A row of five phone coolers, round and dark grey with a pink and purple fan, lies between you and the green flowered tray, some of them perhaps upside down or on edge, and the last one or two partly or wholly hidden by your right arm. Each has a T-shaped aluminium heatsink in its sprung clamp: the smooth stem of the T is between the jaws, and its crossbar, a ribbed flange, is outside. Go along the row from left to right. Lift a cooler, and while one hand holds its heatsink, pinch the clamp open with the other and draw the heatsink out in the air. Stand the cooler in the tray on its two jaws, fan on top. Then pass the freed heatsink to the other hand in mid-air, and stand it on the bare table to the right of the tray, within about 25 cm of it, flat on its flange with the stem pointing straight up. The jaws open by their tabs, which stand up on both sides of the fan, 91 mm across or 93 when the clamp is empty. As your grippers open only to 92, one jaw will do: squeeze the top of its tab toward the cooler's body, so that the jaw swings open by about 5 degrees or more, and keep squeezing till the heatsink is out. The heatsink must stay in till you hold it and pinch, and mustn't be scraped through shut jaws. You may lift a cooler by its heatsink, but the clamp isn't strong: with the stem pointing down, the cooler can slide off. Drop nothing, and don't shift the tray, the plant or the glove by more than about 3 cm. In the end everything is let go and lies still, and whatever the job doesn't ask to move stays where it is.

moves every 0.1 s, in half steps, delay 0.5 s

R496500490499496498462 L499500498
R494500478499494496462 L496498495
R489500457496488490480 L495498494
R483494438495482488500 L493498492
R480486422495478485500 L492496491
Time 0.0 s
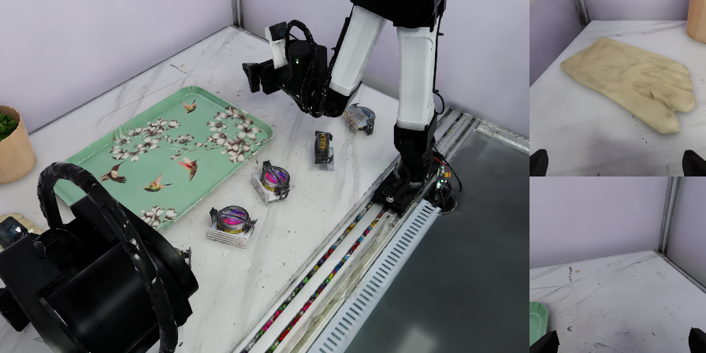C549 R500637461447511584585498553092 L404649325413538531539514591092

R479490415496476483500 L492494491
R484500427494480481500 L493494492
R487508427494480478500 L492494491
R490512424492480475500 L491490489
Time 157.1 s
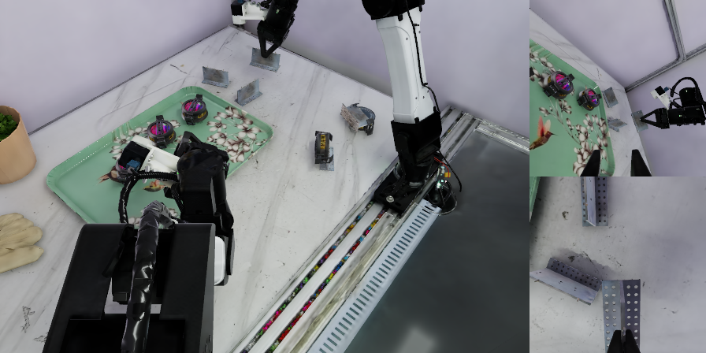C549 R503644477471595508533503594002 L469620373467509594551418526017

R513538515503504495499 L500510500
R513528515505504496499 L500506500
R513526515503504495499
R513526512502504496499
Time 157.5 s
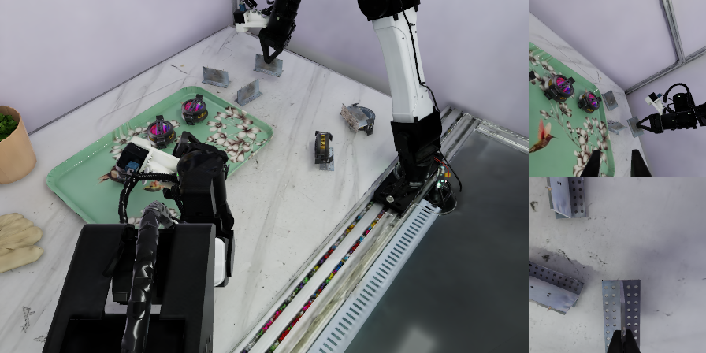C549 R504650479474596509536501593002 L468620373465508593551418526018

R513528512502504496499
R515532511500504494499
R515528508500504494499
R515522508500504494499
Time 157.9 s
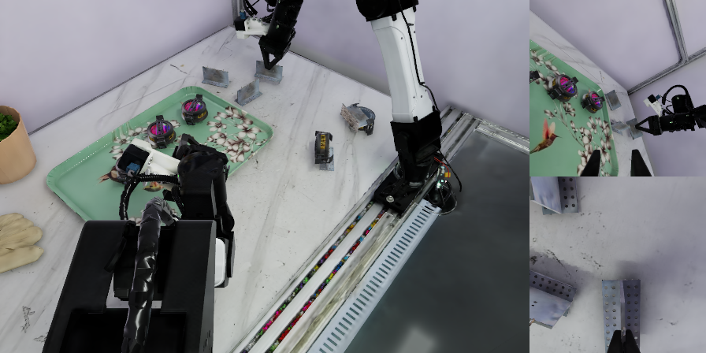C549 R504655479474596509536500593002 L468621373464509593552419527018

R515516508502504496499
R515512508502504496499
R515512508500504494499
R515510508500504494499
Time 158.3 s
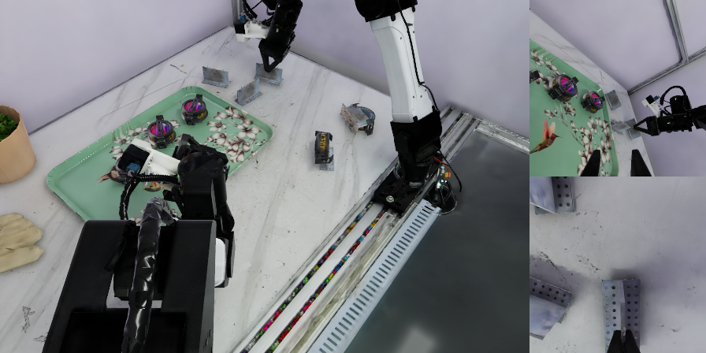C549 R504657480474596510536500593002 L468621373464509593552419527018

R515510508500504494499
R514510507
R512508505
R510508502
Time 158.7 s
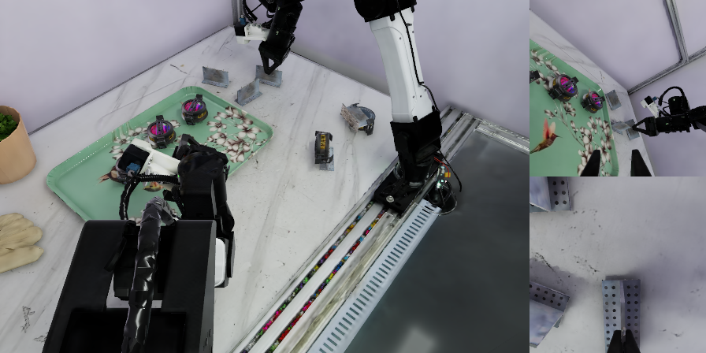C549 R504658480474596510536500593002 L468621373464509593552419527018

R507508502
R506508500
R504504499499500498529
R500502497500500500529
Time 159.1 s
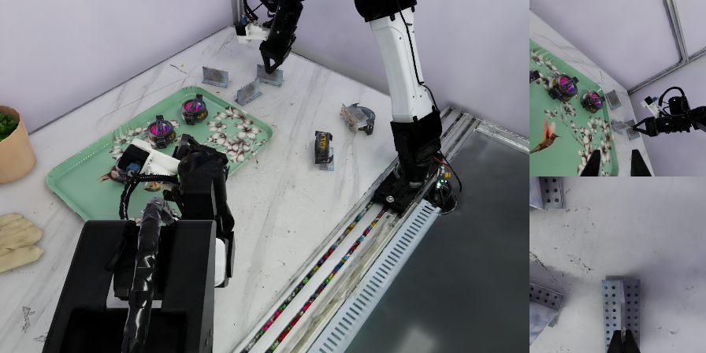C549 R505658481475596511537499593002 L468621373464509593552419527018

R499498496498500501520
R491488492
R488474492500498506500
R488464492500498506500
R491442492500498506500
R489420494502498506500
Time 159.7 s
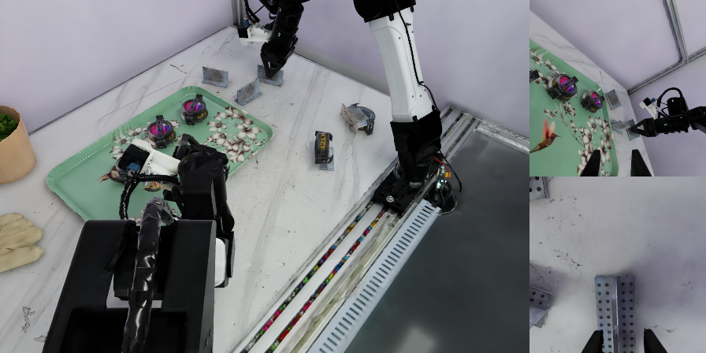C549 R507660481478597511539498592030 L468621373465509593552419527018

R489392494504498507500
R492374491504500507500
R492380488504500507500
R502380466500510506500
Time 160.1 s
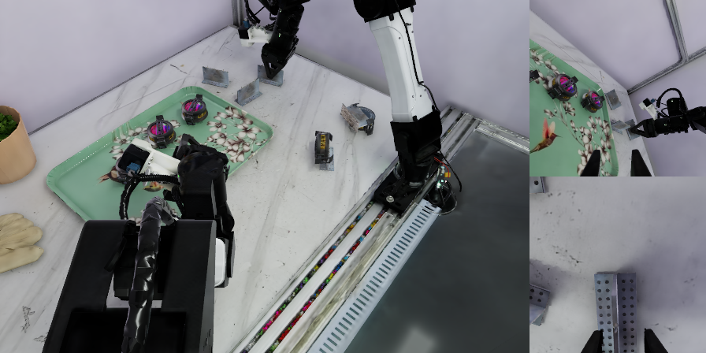C549 R508660481479597510539499592030 L468621373465509593552419527018

R513386444495520504500
R516398439494522502500
R518410426493530501524
R522428412489538499524
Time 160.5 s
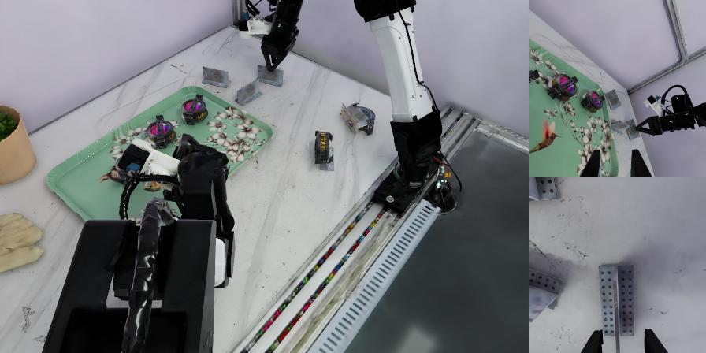C549 R507653481480598509539500592030 L468621373465509593552419527018

R525446397483544496513
R525456391482546494500
R526460393483548496500
R528462394483550496500
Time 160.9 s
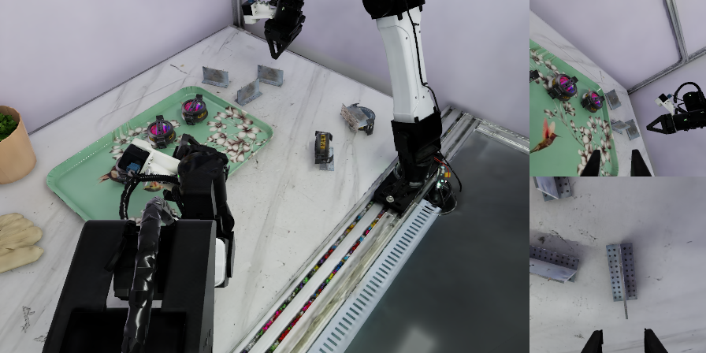C549 R511642478482598509548501588036 L468621373465509593552419527018

R529462396483552496500
R527462397483552496500
R529464396483552496500
R530466394483552496500
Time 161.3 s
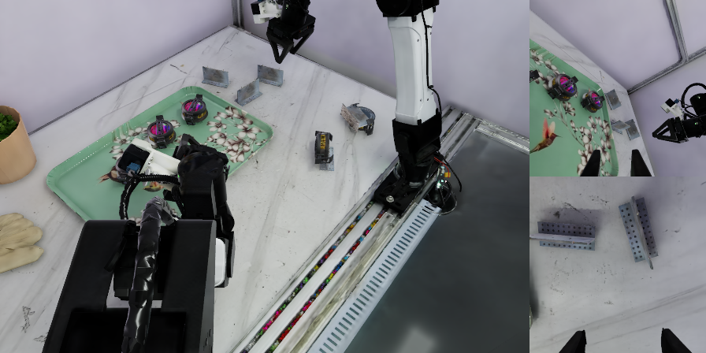C549 R516639465489599504565504576054 L468621373465509593552419527018

R530466394482552494500
R529468393480552496500
R529470393479552497500
R531472389479552497500
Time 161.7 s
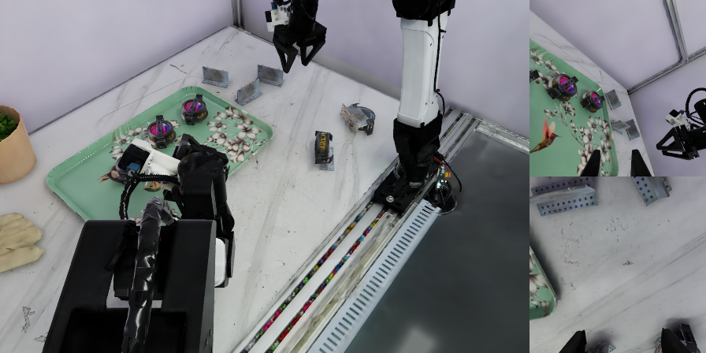C549 R521637452494600498582506557054 L468621373465509593552419527018

R529472387478552496500
R529472387478552496500
R526482393478548496500
R524488403479542497500
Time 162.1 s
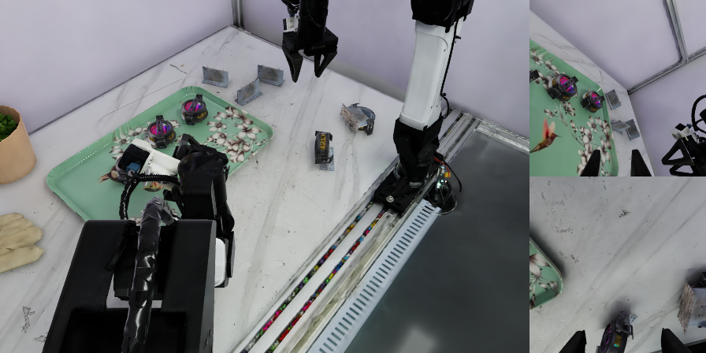C549 R526636439499600492594504534054 L468621373465509593552419527018

R520492416480536499500
R510500436486524502500
R504506449490516504500
R499508459494508505500
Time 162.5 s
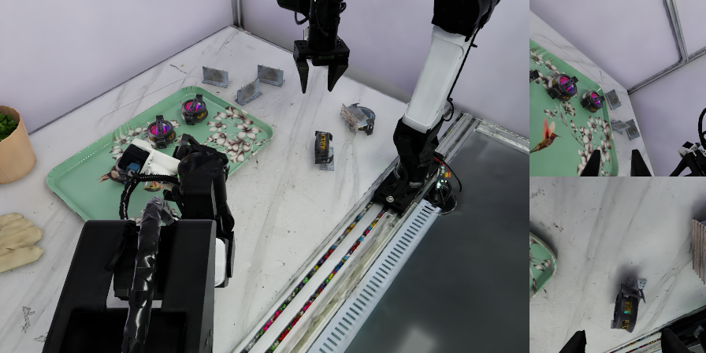C549 R531634426500599485600501509054 L468621373465509593552419527018

R494506468495504507500
R492502472497502508500
R491502474498502510500
R492502472497500508500
